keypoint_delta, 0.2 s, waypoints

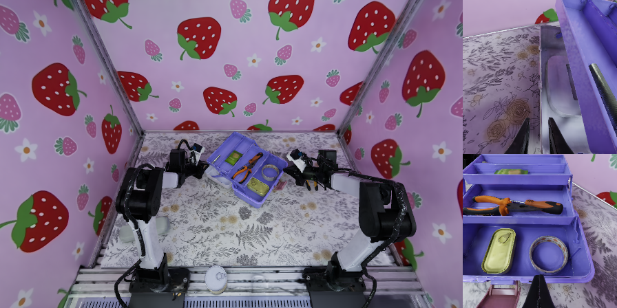R 236 761 526, -72 50 48, 56 0 83, 0. L -126 810 596, 56 51 65, 81 -16 -57, 21. Camera 877, 0 78 63, 100 0 0

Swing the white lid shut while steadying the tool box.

R499502501501500500502500500 L506509502496503501503502495
